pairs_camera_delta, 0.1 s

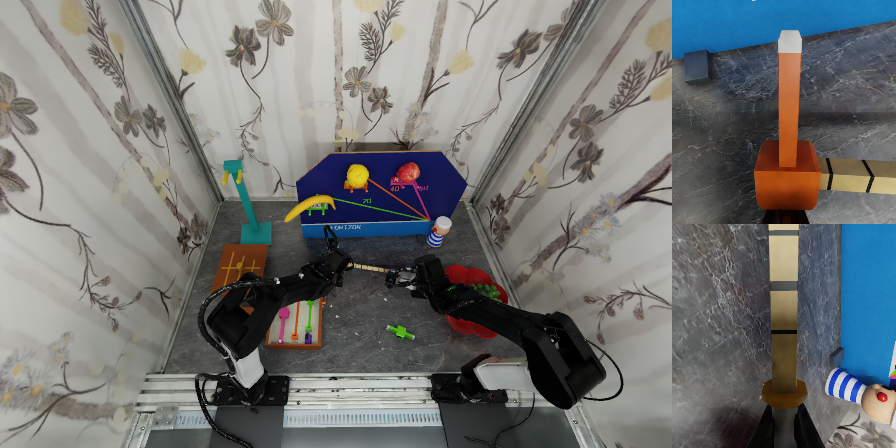R 266 173 930, -5 -9 99, 13 -99 -8, 13. L -16 162 962, 9 -2 100, 99 14 -9, 7. Camera 912, 1 -63 -78

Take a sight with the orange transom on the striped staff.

R: grip=-13 | L: position x=+2 y=-1 z=-2 rotation rx=-0.2 ry=+1.4 rz=+0.1 grip=-7
